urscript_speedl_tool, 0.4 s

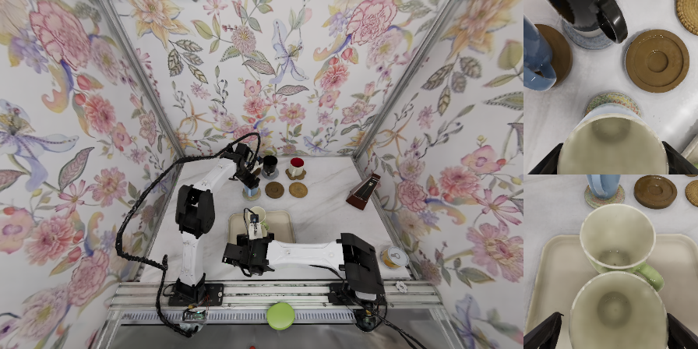R -22 691 251, -2 71 71, 100 -2 4, 94. L -55 687 533, 30 91 28, 70 -1 -72, 81. Camera 793, 0 77 64, 100 0 0

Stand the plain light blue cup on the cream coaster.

speedl(in_tool([0.000, 0.001, 0.001, 0.00, 0.00, 0.00]), a=5) # right
rq_move(0) # right
speedl(in_tool([0.000, 0.001, 0.000, 0.00, 0.00, 0.00]), a=5) # left
rq_move(95) # left
